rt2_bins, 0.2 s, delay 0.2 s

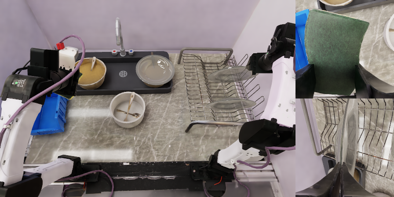R 350 -434 321, 45 -34 -83, -86 7 -50, 4. L 268 291 314, 70 5 -71, -15 -97 -21, 53. Camera -121 9 860, 51 -3 -86, -2 -100 2

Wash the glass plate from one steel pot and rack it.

0 129 127 125 128 130 128 255 128 128 128 128 128 128 163
